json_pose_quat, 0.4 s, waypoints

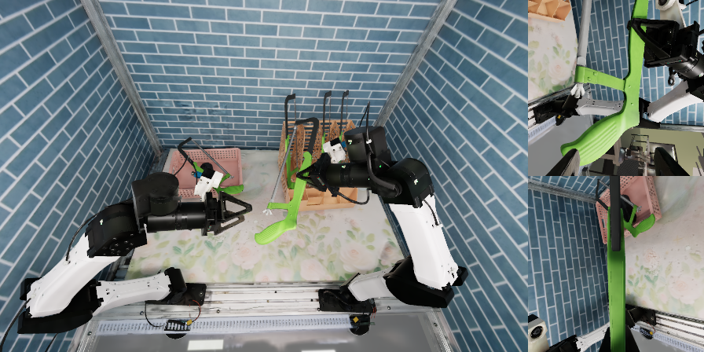R 221 -80 432, 41 69 -60, -9 -62 -78, 8. L 98 68 435, 25 -93 -27, -8 -30 95, 59. Camera -148 34 882, 63 -2 -78, 3 -100 5
{"right": {"position": [0.221, -0.080, 0.432], "rotation": [0.414, -0.884, 0.133, -0.171], "gripper": 0.008}, "left": {"position": [0.098, 0.068, 0.435], "rotation": [0.590, 0.796, 0.042, 0.127], "gripper": 0.059}}

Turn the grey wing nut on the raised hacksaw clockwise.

{"right": {"position": [0.315, -0.121, 0.402], "rotation": [0.221, -0.910, 0.089, -0.339], "gripper": 0.000}, "left": {"position": [0.110, 0.071, 0.426], "rotation": [0.676, 0.723, 0.079, 0.118], "gripper": 0.060}}
